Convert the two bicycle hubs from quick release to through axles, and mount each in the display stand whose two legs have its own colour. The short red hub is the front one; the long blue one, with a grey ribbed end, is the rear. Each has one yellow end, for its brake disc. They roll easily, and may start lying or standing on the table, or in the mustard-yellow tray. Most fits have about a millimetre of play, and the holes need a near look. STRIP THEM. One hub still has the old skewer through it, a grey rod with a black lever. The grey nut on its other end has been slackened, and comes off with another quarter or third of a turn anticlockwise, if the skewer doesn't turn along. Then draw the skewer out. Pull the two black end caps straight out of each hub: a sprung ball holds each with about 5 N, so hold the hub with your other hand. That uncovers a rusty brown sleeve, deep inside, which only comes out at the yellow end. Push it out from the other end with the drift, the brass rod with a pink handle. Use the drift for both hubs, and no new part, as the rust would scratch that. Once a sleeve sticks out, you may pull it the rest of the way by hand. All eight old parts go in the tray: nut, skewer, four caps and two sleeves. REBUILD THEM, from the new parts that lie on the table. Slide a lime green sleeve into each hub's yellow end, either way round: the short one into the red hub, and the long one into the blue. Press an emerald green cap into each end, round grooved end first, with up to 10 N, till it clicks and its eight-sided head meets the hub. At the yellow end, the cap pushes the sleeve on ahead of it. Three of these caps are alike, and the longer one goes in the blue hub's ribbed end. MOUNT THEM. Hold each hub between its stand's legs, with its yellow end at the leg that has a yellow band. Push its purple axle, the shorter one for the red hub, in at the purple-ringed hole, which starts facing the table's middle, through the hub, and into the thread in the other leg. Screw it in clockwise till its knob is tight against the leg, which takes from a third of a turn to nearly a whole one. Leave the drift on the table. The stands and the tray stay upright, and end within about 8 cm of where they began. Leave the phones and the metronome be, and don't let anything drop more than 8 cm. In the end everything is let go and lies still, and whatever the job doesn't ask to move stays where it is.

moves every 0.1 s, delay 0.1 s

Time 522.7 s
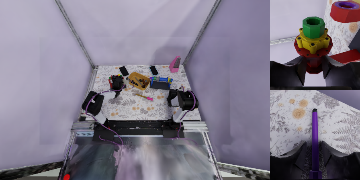C559 R611733370576534556559500419037 L441697404483527595506596474034

R500502497
R500502497
R500502497
hold
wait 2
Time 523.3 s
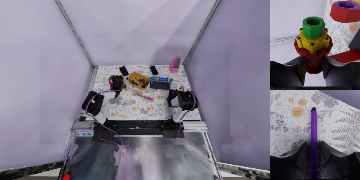C559 R611734369576534556559500419037 L441697404483527595506596474034

hold
R500500500500500500463
R500500500500500500463
R500500500500500500477
R500500500500500500486
